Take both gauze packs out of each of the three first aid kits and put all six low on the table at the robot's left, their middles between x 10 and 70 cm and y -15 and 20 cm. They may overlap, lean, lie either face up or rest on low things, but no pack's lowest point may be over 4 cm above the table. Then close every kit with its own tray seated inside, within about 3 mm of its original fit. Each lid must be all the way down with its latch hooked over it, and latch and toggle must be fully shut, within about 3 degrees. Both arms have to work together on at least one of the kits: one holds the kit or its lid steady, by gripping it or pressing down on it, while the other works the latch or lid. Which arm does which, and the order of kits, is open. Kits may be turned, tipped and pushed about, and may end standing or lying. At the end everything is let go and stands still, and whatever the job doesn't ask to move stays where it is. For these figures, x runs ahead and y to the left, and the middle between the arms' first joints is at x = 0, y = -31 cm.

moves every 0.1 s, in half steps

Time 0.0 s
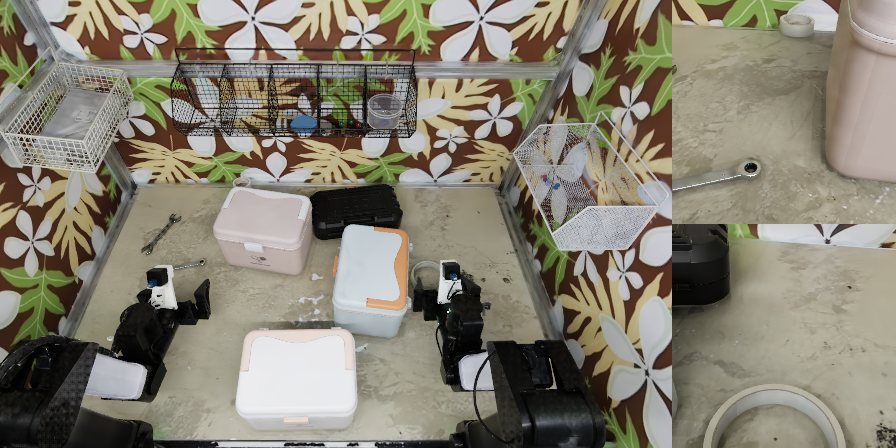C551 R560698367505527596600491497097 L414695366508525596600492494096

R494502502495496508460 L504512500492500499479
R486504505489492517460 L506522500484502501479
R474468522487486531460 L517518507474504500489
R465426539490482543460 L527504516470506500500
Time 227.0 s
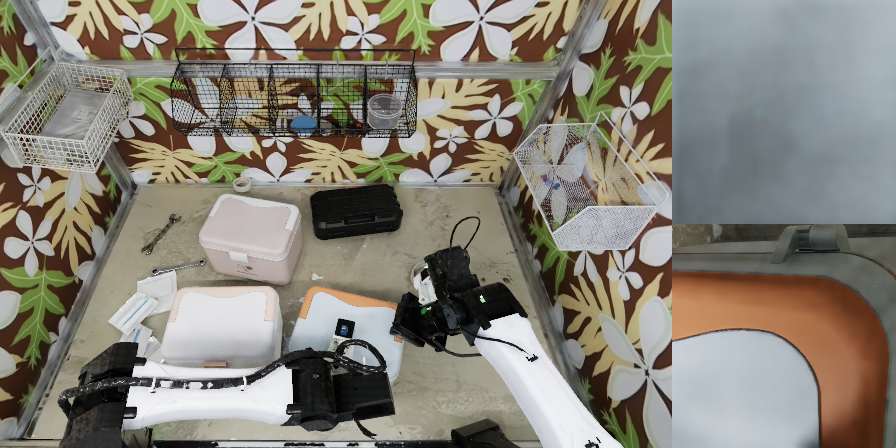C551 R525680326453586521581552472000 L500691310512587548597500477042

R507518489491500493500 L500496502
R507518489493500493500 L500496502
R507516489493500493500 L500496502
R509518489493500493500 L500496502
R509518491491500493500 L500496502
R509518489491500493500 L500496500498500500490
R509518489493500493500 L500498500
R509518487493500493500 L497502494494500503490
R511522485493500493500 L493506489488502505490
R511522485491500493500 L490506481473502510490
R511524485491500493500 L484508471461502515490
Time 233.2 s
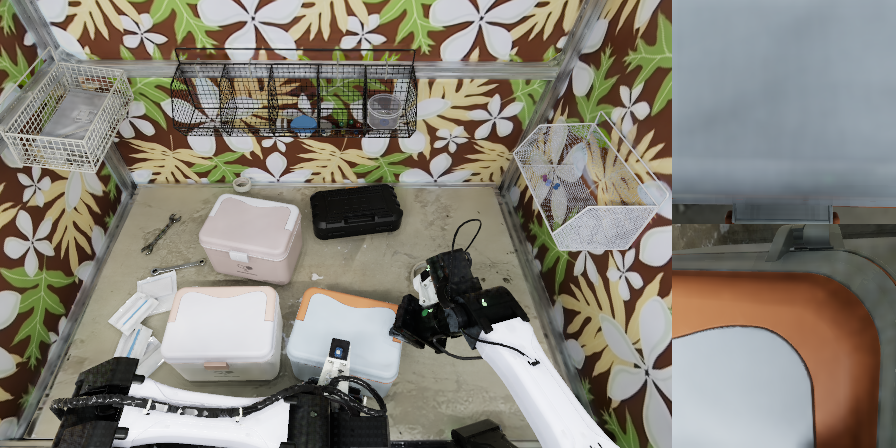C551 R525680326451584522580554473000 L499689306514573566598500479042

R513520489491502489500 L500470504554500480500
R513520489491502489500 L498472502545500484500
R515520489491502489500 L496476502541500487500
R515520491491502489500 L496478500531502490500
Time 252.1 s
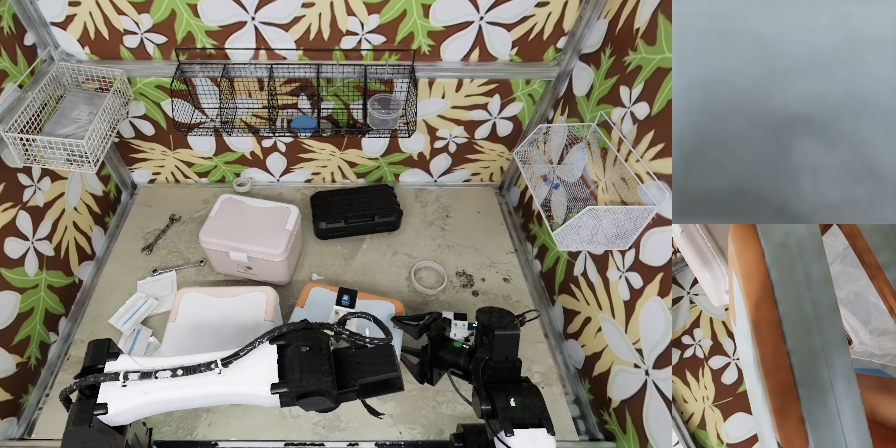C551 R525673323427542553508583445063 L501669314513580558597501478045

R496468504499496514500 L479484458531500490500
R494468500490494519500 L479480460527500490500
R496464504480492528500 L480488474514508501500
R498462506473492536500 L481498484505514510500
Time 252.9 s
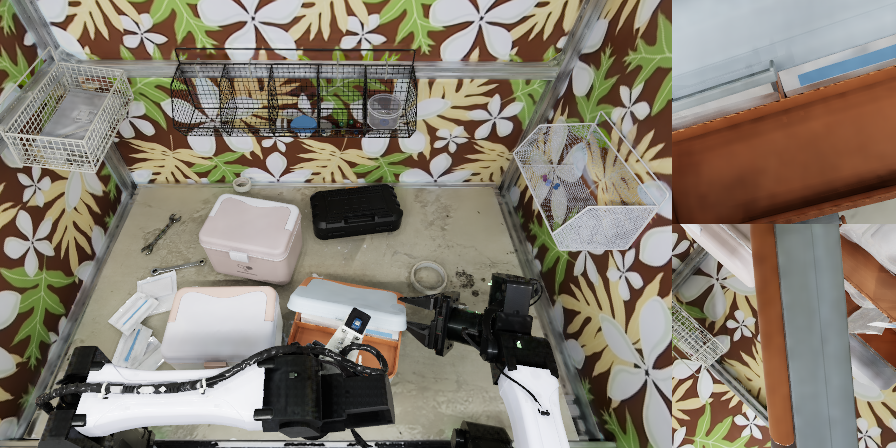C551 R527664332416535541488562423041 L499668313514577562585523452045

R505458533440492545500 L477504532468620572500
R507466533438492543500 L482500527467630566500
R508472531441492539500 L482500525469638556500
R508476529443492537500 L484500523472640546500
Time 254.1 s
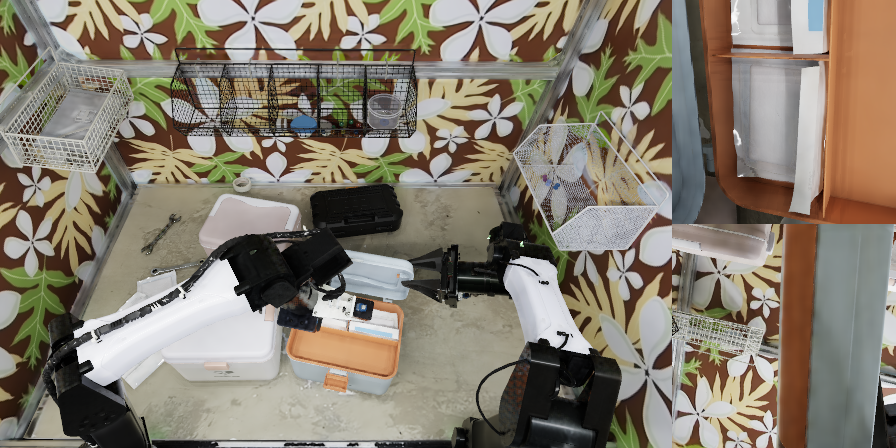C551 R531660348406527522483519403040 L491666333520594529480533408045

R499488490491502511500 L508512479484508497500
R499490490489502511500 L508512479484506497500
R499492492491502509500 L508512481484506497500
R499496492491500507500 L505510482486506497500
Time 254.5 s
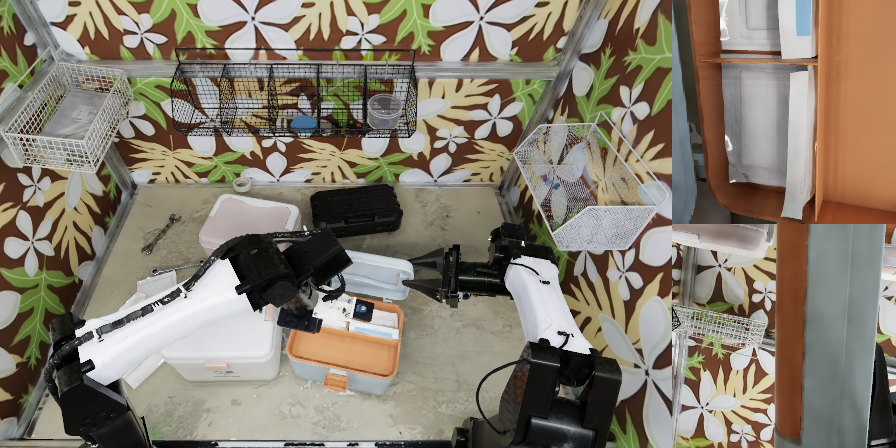C551 R531659347406524522482516403040 L492667332520594526478530407045

R498498494494500505500 L505506486490504497500
R498500496 L503504488494502498500
L503502492
L500502496
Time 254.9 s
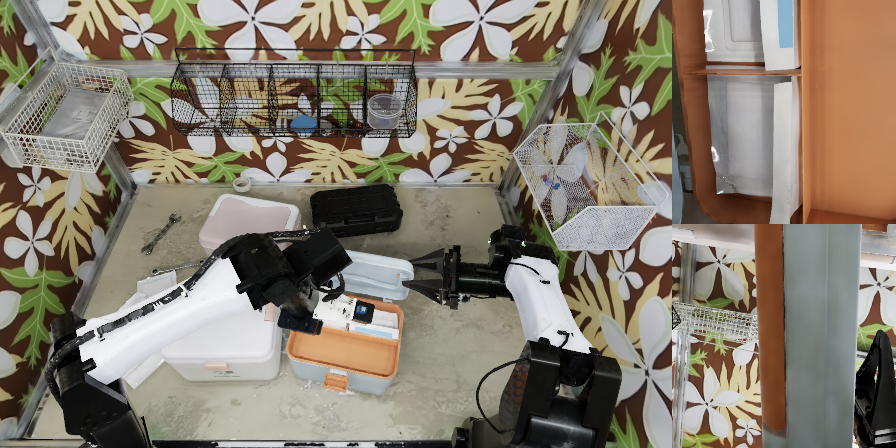C551 R531658346405523521481514403040 L492668330522595522477527406045

hold
hold
hold
L505510506502500498500
L513516515504500494500
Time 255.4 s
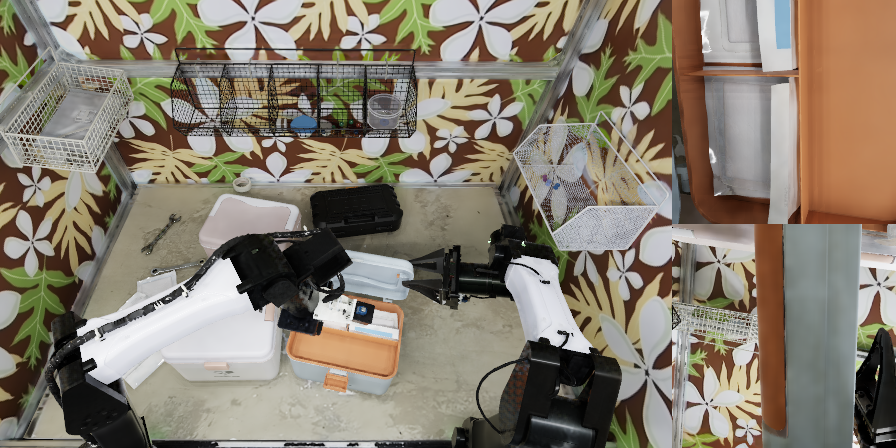C551 R531658346405523521481514403040 L492669330522595522477527406045

L516538525504498494500
L519552536505496492500
L517558538504496494500
L517560538504496494500
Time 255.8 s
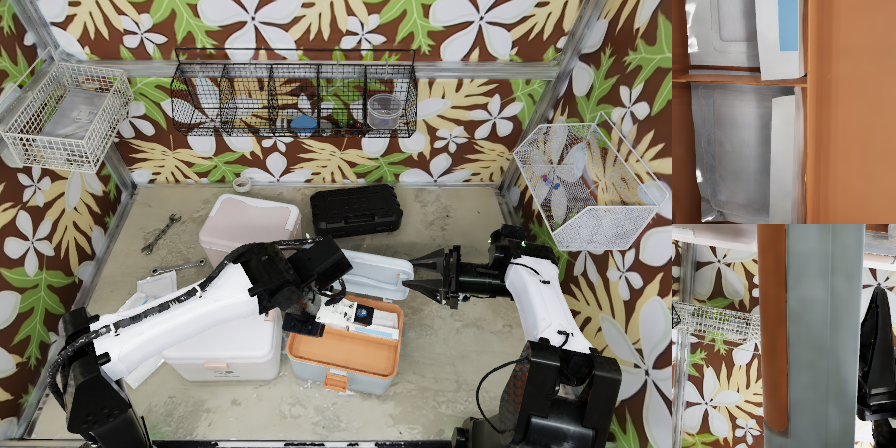C551 R531658346405523522481514403040 L493677333521595522479527406045

L518552530504498494500
L516546523504500494500
L513542517504500494500
L511542513
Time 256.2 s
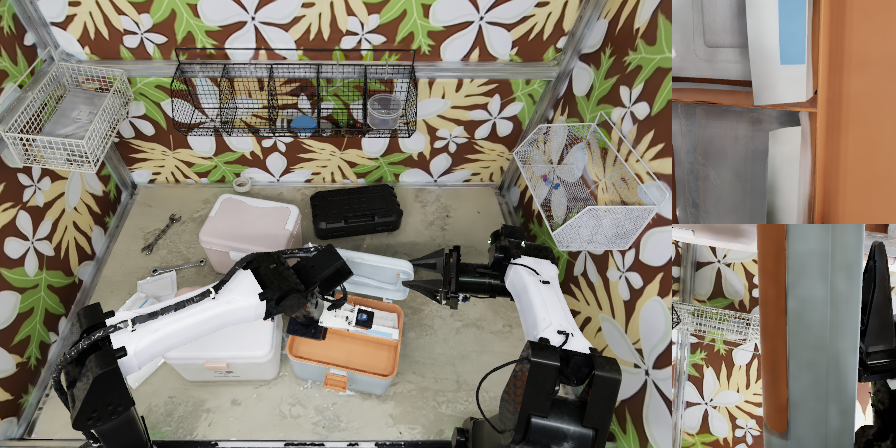C551 R531658346405523522481514403040 L493686335521595522480527406045

L507540511502500498500
L505532508
L503518506502500498500
L500510502500498500500
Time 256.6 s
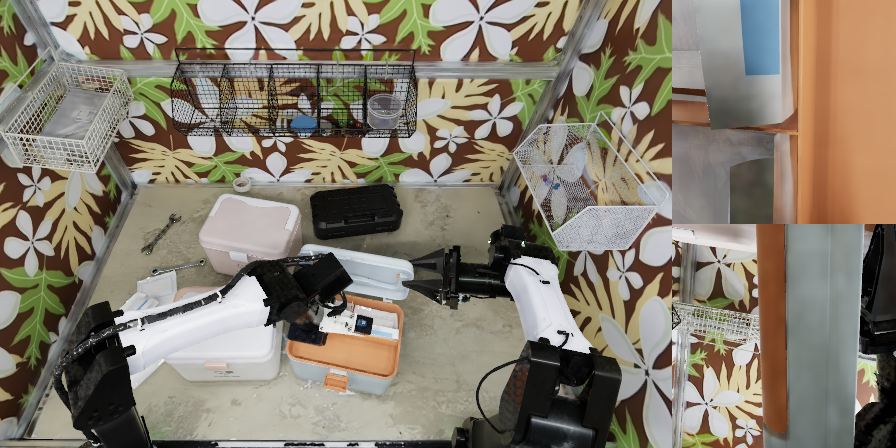C551 R531658346405523522481514403040 L493691335521595522479526406045

L498498494
L497492488
L493486481
L490480475
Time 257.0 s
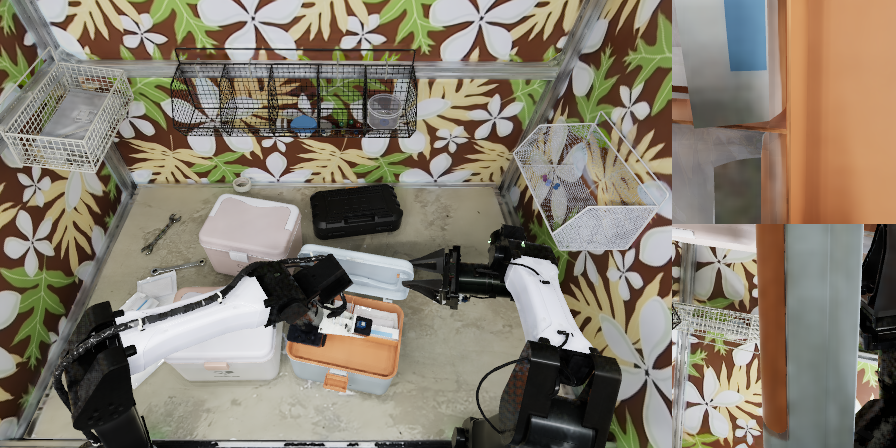C551 R531658346405523522481514403040 L493691334520596521479525406045

L490472471
L490466471
L492466477504496496500
L491472481
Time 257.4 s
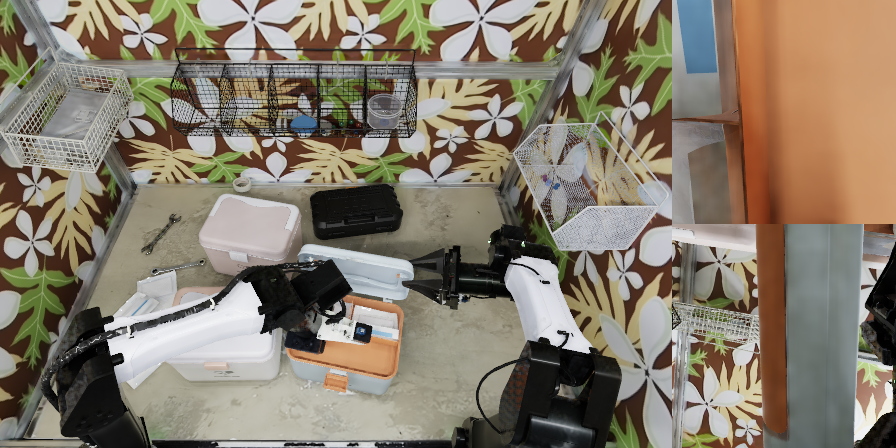C551 R531658346405523522481514403040 L493688330521596521479525406045

L493480491504498498500
L494484500
L495484512
L498482522
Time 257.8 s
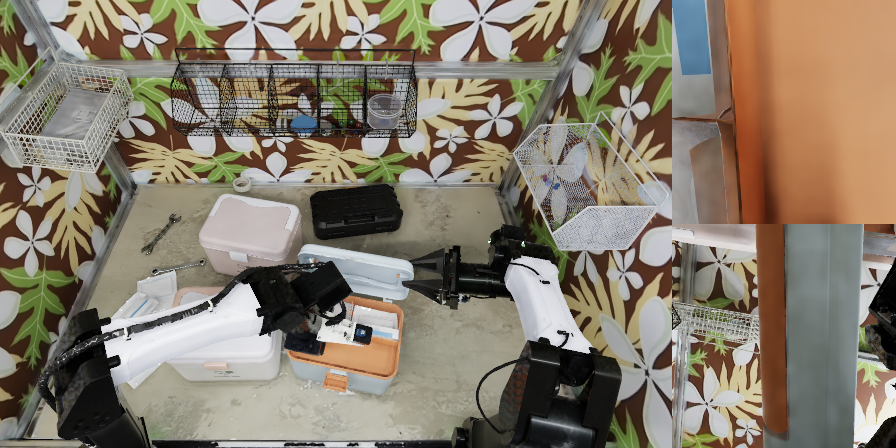C551 R531658346405523522481514403040 L493688329521596521479525406045

L502480530
L507480537
L508486531502500498495
L504494520502500500495
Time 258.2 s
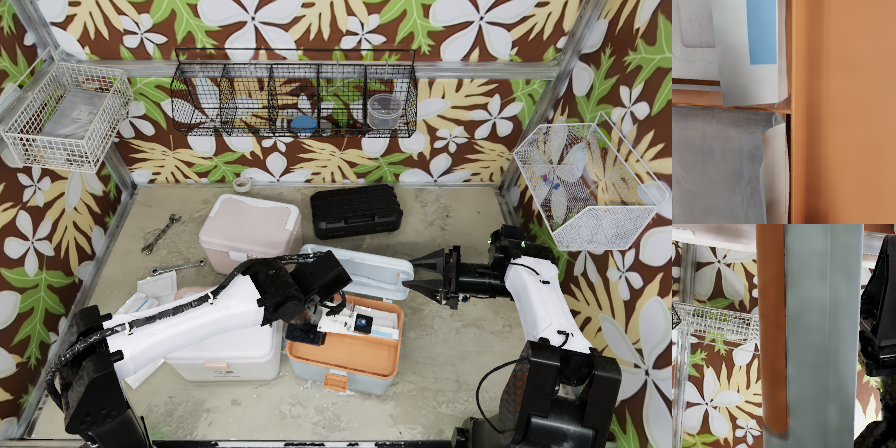C551 R531658346405523522481514403040 L493686333521595522480527406042

L503494508500500500492
L505492506502500500492
L505492508502500498494
L505492508
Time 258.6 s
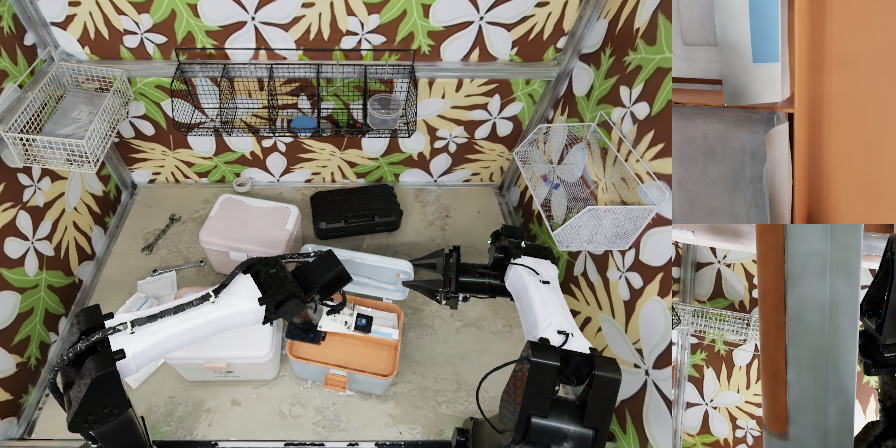C551 R531658346405523522481514403040 L493686333521595522480526406033

L503494506502500498492
L503494506502500500495
L502498504500500500492
L500500502500500500492
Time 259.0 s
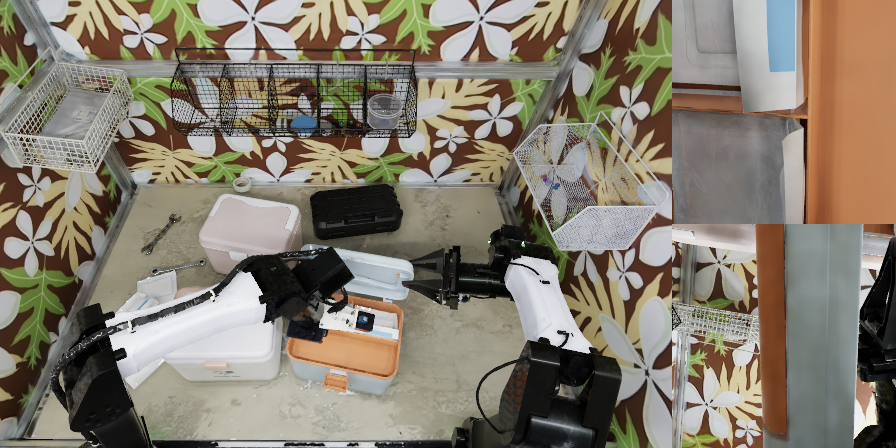C551 R531658346405523522481514403040 L494685334522595523480527406022

L498502500500500500492
L498502500500500500492
L498502498500500500492
L498502500500500500494
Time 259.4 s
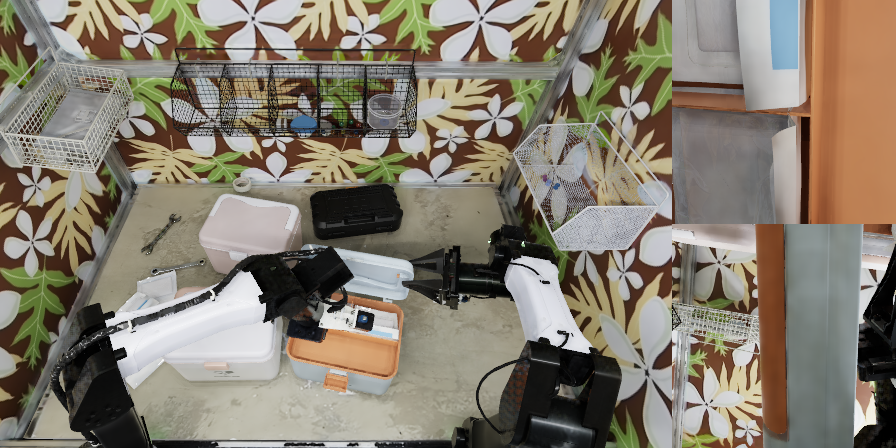C551 R531658346405523522481514403040 L494685334522595523480527406010

L498502500500500500495
L498502498500500500495
L498502498500500500495
hold
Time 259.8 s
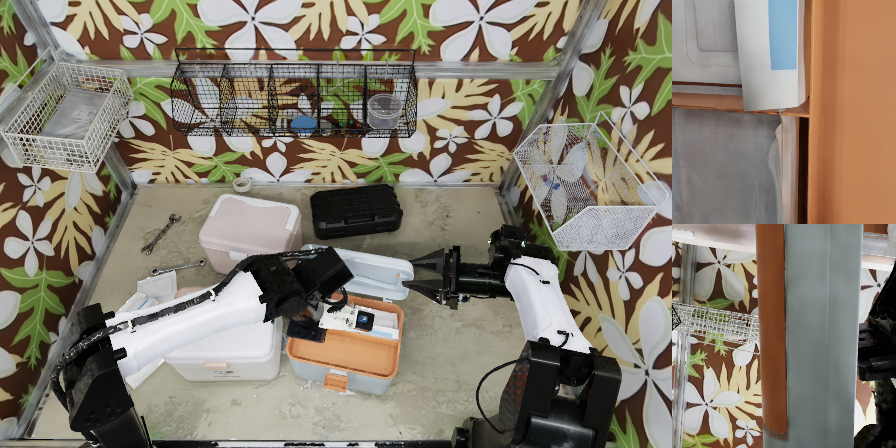C551 R531658346405523522481514403040 L494685334522595523480527406001

hold
hold
hold
L498498500500500500506
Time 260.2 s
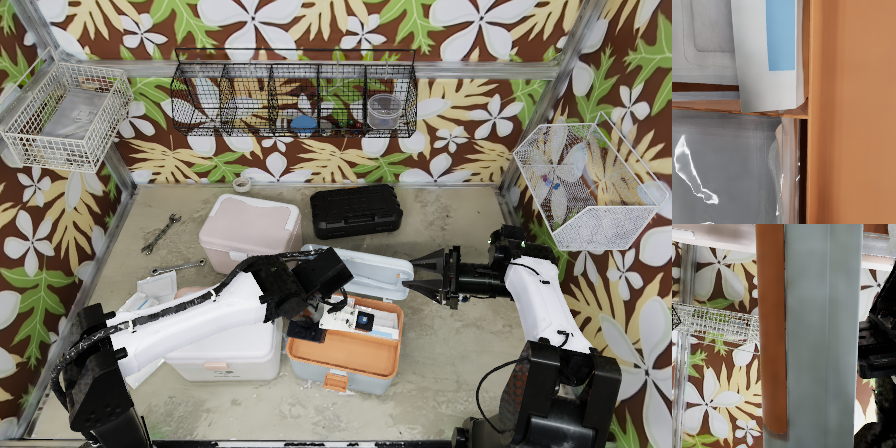C551 R531658346405523522481514403040 L494686334522595523480527406001

hold
hold
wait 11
L496492496498500502500
L493486493498500504500
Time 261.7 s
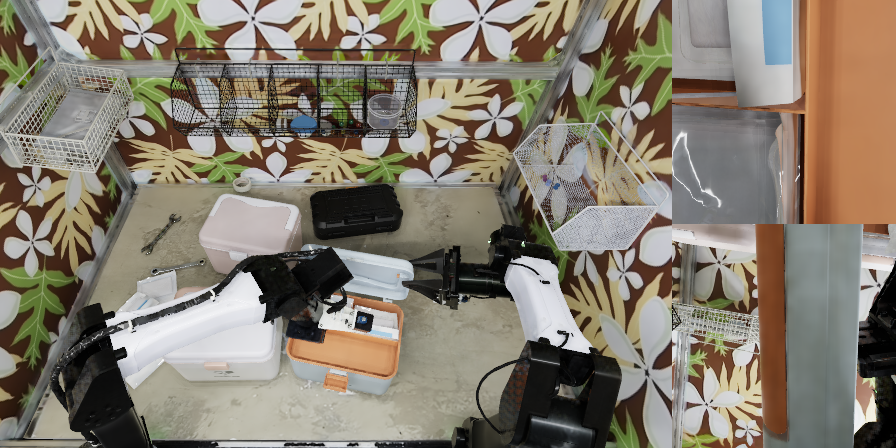C551 R531658346405523522481514403040 L493686334521595522479526406001

L489470489498500506500
L489452489498498504500
L491430483
L490416475498498502500
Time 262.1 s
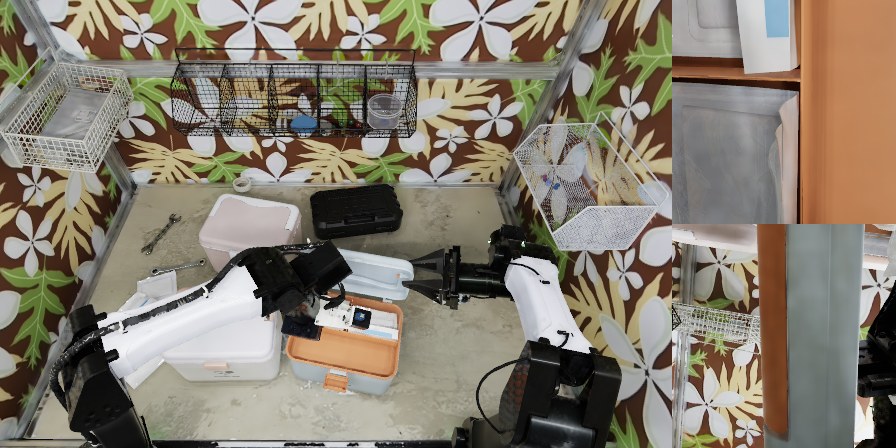C551 R531658346405523522481514403040 L491679333518596521479525405001

L493406467
L495402463500498498500
L503426468502500496500
L506450478502498496500
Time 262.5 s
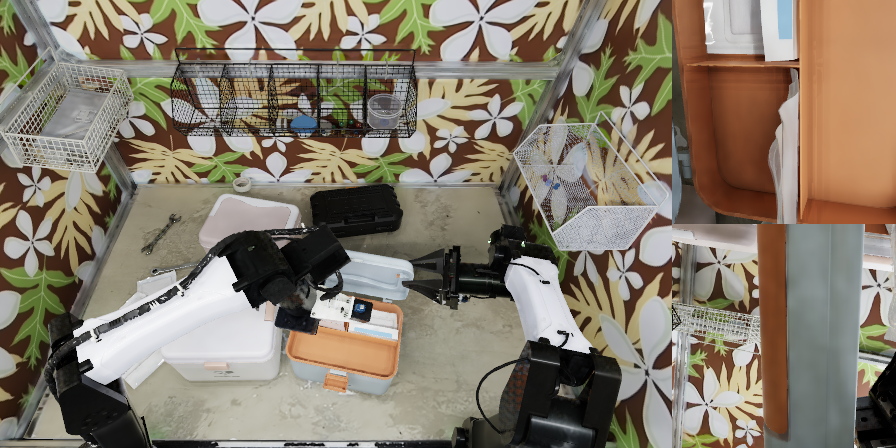C551 R531658346405523522481514403040 L491665329521595522479526406001

L505474490
L506486497
L508494499
L510496499
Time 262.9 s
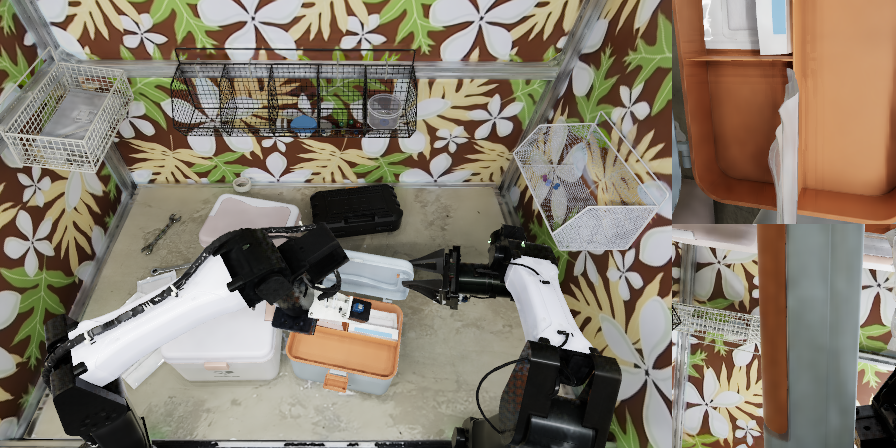C551 R531658346405523522481514403040 L490664328520596521479526406001

L512494501
L514494501
L512494501
L510500503
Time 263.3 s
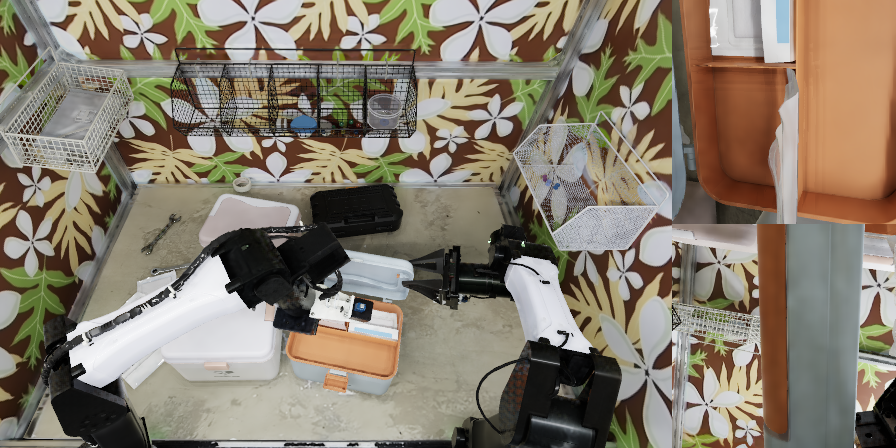C551 R531658346405523522481514403040 L491662328522595522480527406001

L506506502
L504506502
L504506502
L504506502
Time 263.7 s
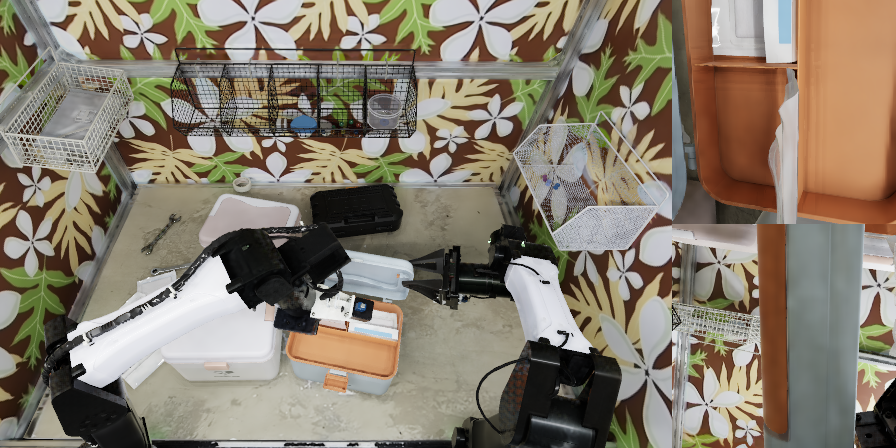C551 R531658346405523522481514403040 L491662328522595522481527406001

L504504502
L504502502
hold
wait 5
L490492495498502504500
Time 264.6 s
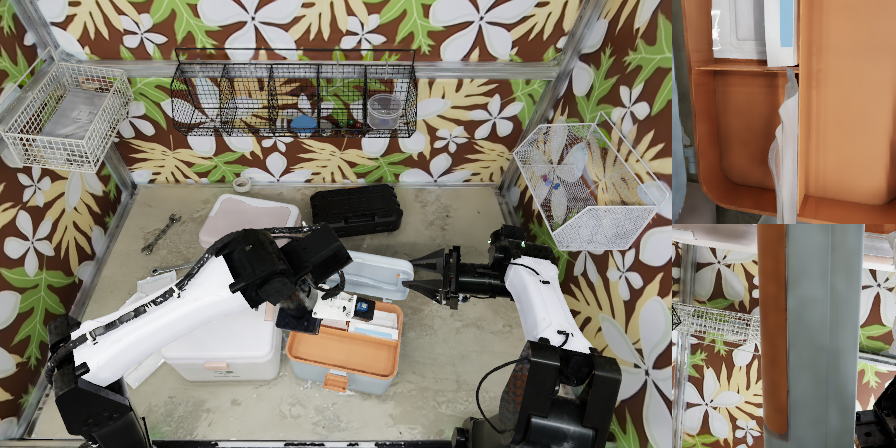C551 R531658346405523522481514403040 L492663328522595522481527406001

L481482492498502506500
L466460497498498504500
L452444502498492502500
L422430522500478496500
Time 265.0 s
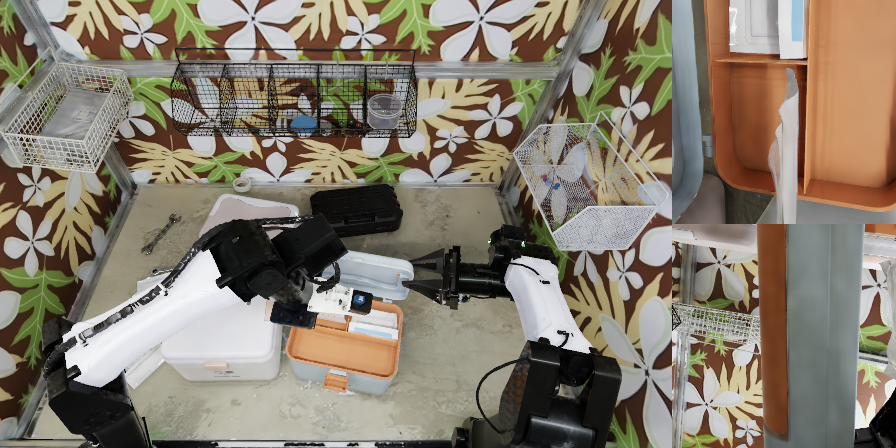C551 R531658346405523522481514403040 L490655329523594524483528406001

L394424540501466488500
L356424546503452484500
L336414541506444476500
L323424526506440476500
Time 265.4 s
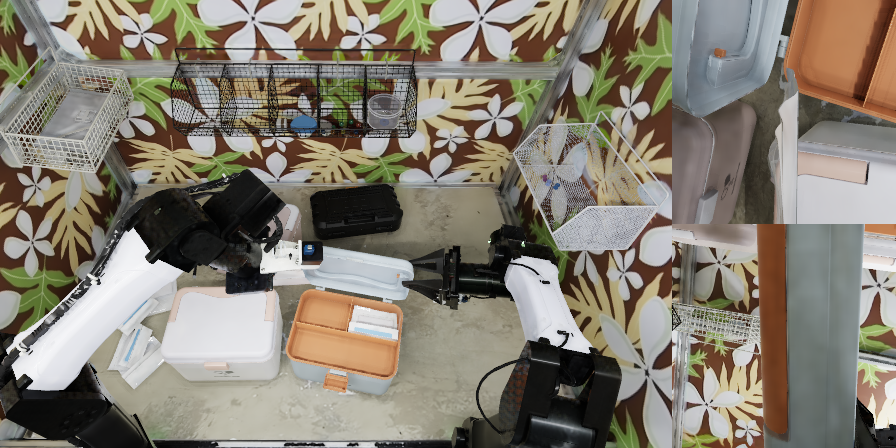C551 R531658346405523522481514403040 L469643340524590535510534406001

L322446518502436478500
L323480508495432484500
L325504502491428485500
L328530488485424489500
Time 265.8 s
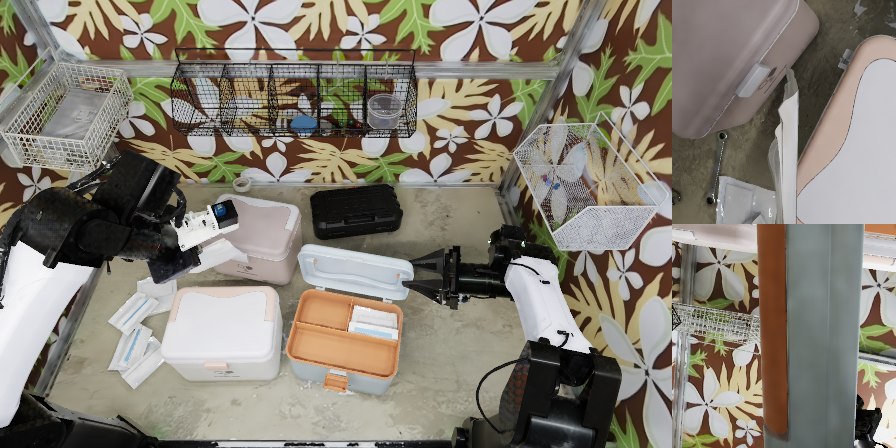C551 R531658346405523522481514403040 L438637344515588545549533419001

L333544480483422489500
L346570471477422490500
L354588468473422490500
L369606463469424487500
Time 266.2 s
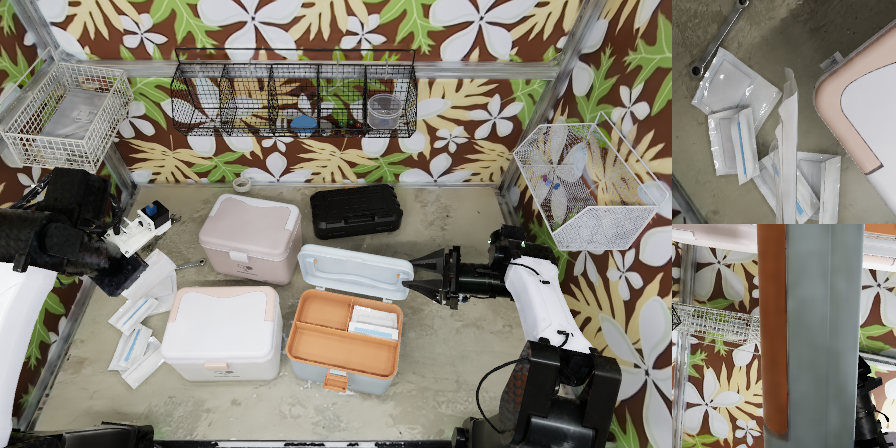C551 R531658346405523522481514403040 L410649341498593536581523446001

L377614462469426487500
L392622451469430485500
L402624442471430484500
L421622437473436482500
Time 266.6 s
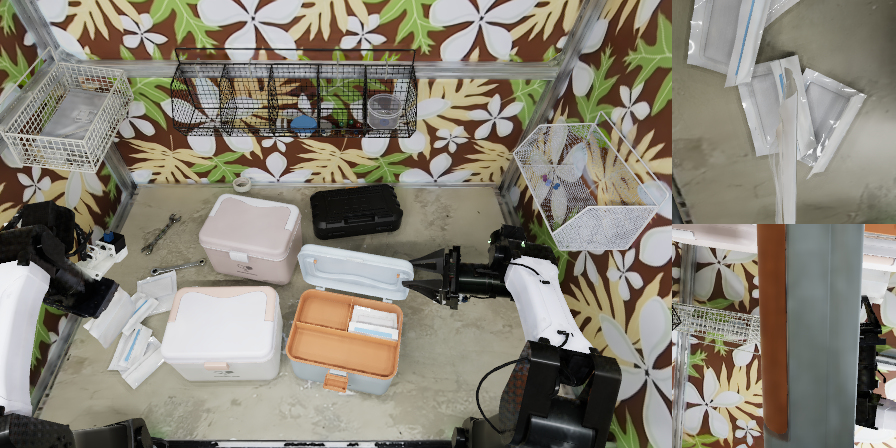C551 R531658346405523522481514403040 L389670333493599514597510479001

L433618436475440482500
L458608452485454487500
L477606466491466489500
L501598484497480492500
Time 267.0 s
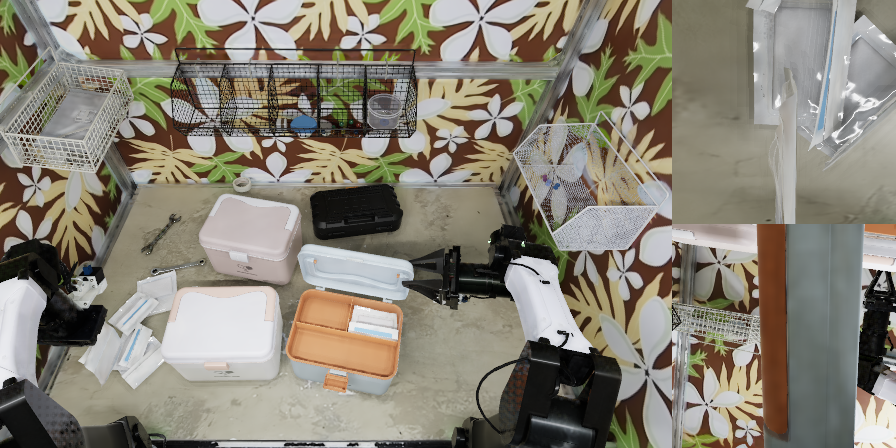C551 R531658346405523522481514403040 L381687325496600502600504502001

L516592495500488494500
L528584502504492496500
L538580501502492496500
L544572500502494496500
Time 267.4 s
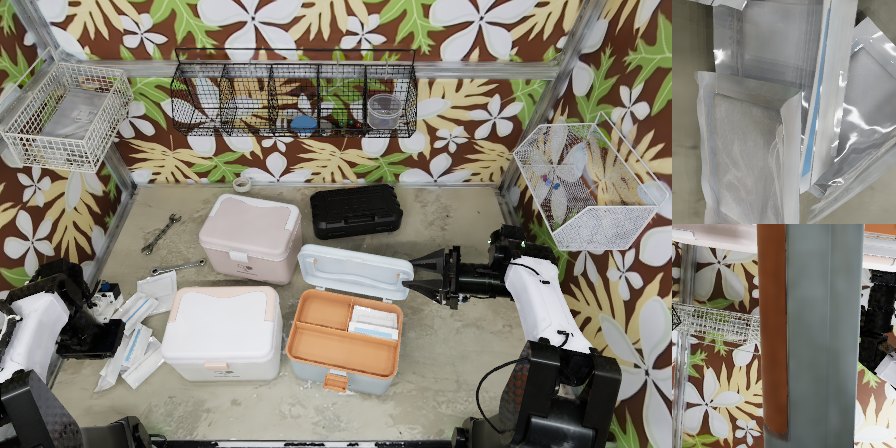C551 R531658346405523522481514403040 L385701324498600501600502505001

L544566500502494496500
L539556493500496496500
L533546489
L523530486496496496540
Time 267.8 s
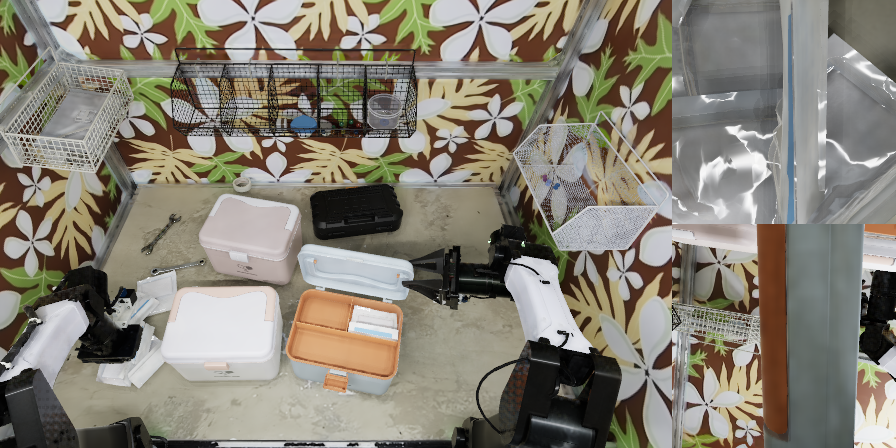C551 R531658346405523522481514403040 L390708326497600503600503505009

L520526478492498495540
L516516475493498493524
L512512479494498496500
L512512477494498496500
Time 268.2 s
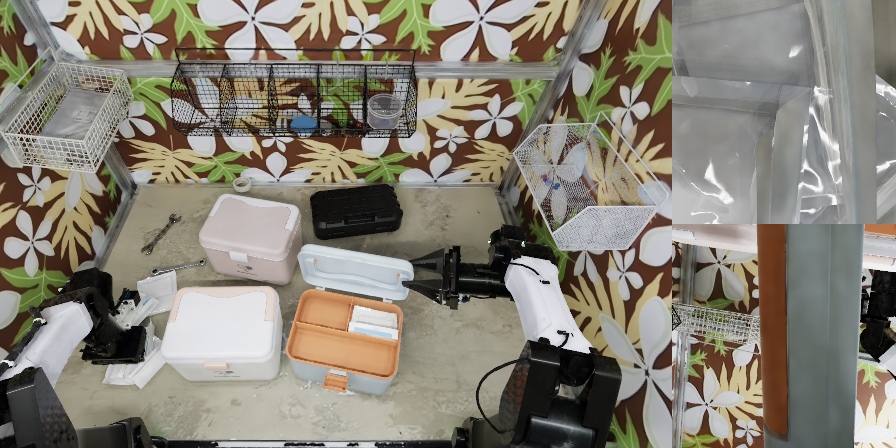C551 R531658346405523522481514403040 L391709326497600502600502505041

L512510477492498495500
L512510477492498495500
L512508477492500495500
L510508479494500496500
